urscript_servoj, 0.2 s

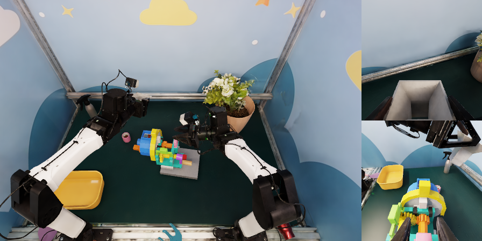R joints 17 88 62 -3 -60 -27, 338 -50 255, 16 96 -25, 99 -16 2, 37. L joints -26 91 83 -10 -8 -1, 467 109 328, 91 -27 -32, -30 -95 -4, 73. Camera -117 -63 898, 63 0 -77, 0 -100 0
servoj([0.3037, 1.5407, 1.0905, -0.0600, -1.0555, -0.4781]) # right
rq_move(158) # right
servoj([-0.4455, 1.5920, 1.4410, -0.1768, -0.1483, -0.0174]) # left
rq_move(65) # left

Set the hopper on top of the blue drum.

rq_move(159) # right
servoj([-0.5373, 1.4496, 1.2336, 0.0820, -0.3206, -0.0584]) # left
rq_move(171) # left
